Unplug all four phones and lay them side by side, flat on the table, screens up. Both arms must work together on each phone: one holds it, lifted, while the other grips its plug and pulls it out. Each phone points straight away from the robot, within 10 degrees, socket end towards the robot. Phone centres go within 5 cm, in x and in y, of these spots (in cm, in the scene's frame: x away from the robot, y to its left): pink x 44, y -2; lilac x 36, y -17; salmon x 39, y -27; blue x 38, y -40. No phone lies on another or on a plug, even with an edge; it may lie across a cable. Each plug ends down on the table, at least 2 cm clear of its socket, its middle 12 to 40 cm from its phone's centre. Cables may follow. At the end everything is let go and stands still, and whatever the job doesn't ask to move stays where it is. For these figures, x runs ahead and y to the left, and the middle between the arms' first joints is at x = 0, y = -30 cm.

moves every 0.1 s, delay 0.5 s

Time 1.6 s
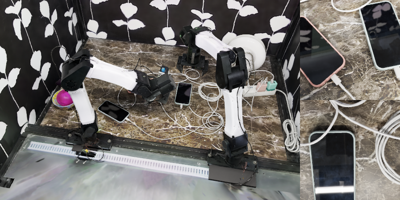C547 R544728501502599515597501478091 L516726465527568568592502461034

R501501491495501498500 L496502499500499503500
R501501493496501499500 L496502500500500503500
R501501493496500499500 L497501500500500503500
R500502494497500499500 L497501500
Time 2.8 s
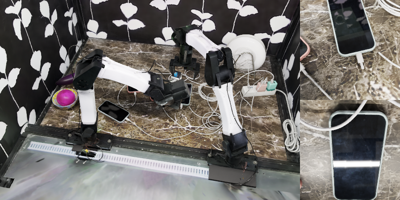C547 R538732501499600501598501479091 L523726459528571564591501459034

R500543506506501502500
R502546503506501502500
R502535504506501502500
R500521506507501502500
R498510509508501503500
R499509506506500502500
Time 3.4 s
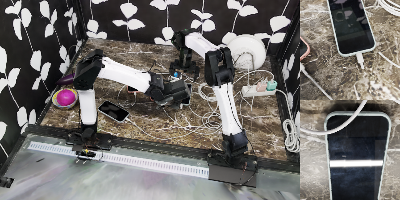C547 R539740500500600499598500479091 L523726459528571564591501459034

R501508503504500501500
R502508502
R502505501
R502503501
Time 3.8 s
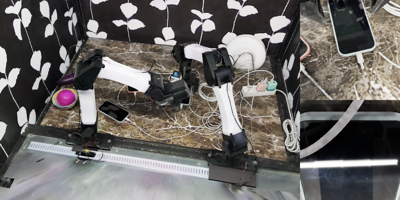C547 R540754498500600497598499478091 L523726459528571564591501459034

R502503500
R502503500
R502503500
R502503501
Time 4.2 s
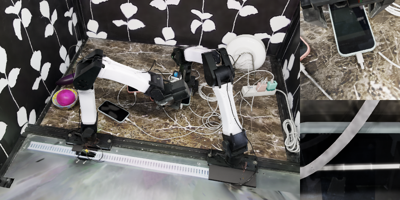C547 R539758498499600499598500478091 L523726459528571564591501459034

R503503501
R503503501
R502503501501500500460
R502503500501500500460
R502503499500500499460
R503503499500500499460
R502503498500500499460
R502494488499502499490
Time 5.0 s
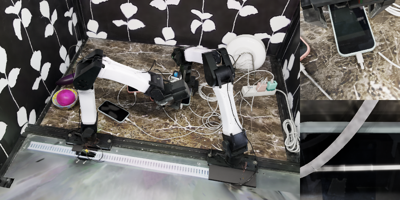C547 R539758498499600500598501478074 L524726459528571564591501459034

R501485478498504498490
R504471473498512498490
R506458471498518498490
R506452481501519499490
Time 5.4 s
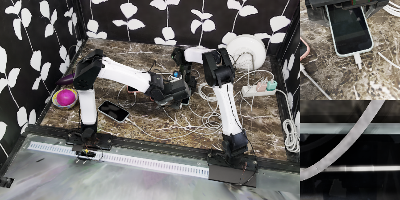C547 R539758498499600501598501478075 L524726459528571564591501459034

R506451493504517501490
R504463498504511501490
R503474499503507500490
R501479501503504500490
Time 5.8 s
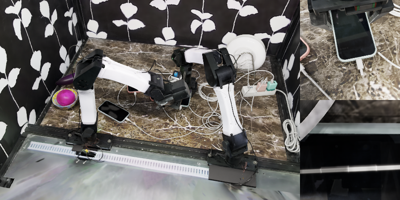C547 R540756492500600498596499470075 L524726459528571564591501459034

R501479503504502501490
R501479504504501501490
R500479504504501501490
R500481504504501501490
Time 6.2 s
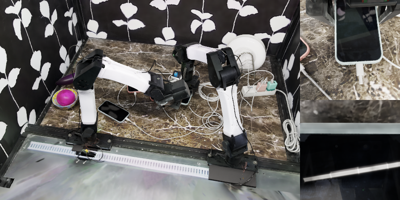C547 R541749490500600498591499459075 L524726459528571564591501459034

R500485503503500501490
R501493501
hold
R501503499
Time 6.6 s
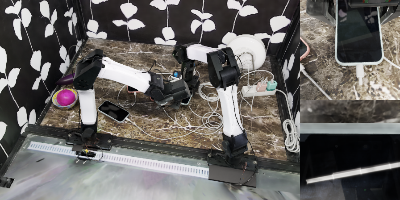C547 R541747490500600498590499457075 L524726459528571564591501459034

R501503500
R500503500
R500503500
R500503500
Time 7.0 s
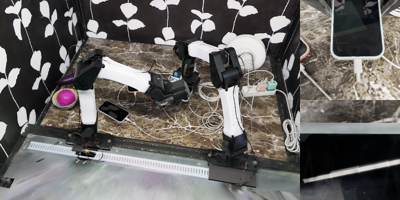C547 R541743491499600502590501457075 L524726459528571564591501459034

R500503500
R500503500
R500503500
R500503500
R500503500
R500503500
R500503500
R501503500
R501503500
R501503499
R501503499 L510507505500500498500
R501503499 L519515510501501496500
R501503499 L524528518501500497500
R501502499 L525537524
L518537526500500500500
L512533523499500501500
L507524516
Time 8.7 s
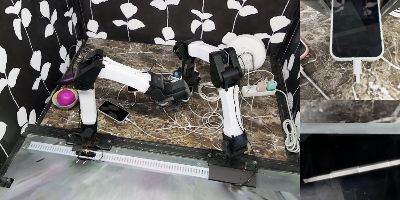C547 R541743490499600502590501457075 L525727459529571564591500459034

L503520512498501501500
L501514507
L499512503498502502500
L498509500498502502500
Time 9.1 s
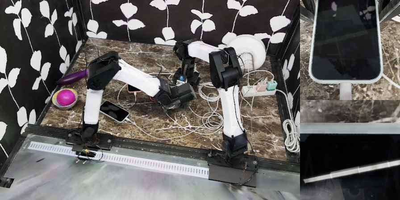C547 R541743490500600501590501457075 L532738467527570566592501461034

L498508499498502502500
L497508499498502502500
L497508500498501502500
L497508500
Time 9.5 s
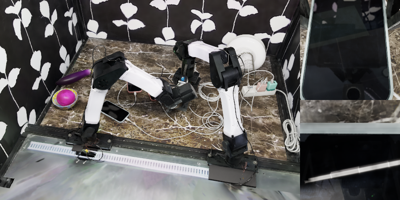C547 R541743490500600501590501457075 L533741470527570566592501462034

L496507500
L497505500
L498503500
hold
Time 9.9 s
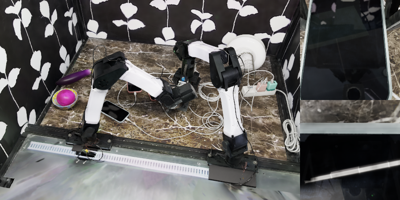C547 R541743490500600501590501457075 L533742470528570566592500461034

hold
hold
L500500500500500500466
L500500500500500500466
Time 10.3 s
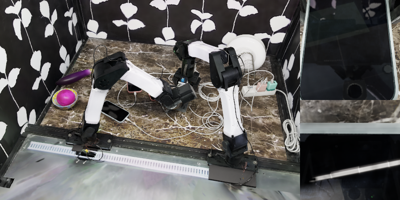C547 R541743490500600501590501457075 L532743470527571565592501460034

L500499500500500499485
R497500500 L501499499500500499490
R497500500 L501499499500500499490
R497500500 L501499499500500499490
R501501505 L497499493
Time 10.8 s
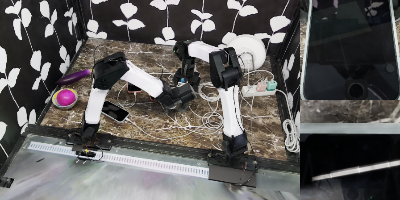C547 R542743490501600501591500458075 L532744470526571565592502460010

R506502509500500500490 L493499487500498499490
R509502515 L489499481
R512498522 L486496475
R514494532505498499490 L484495473
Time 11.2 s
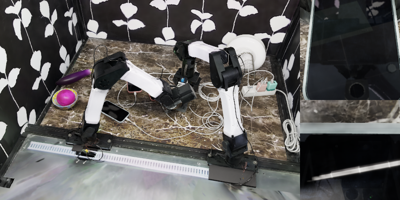C547 R542743490501600501591500458075 L532744470527571565592502460010

R516492541510498499490 L484494471499500501490
R516499545514490499490 L494499471498501502490
R511507536513482499490 L507502476
R501518516507475498490 L524504484
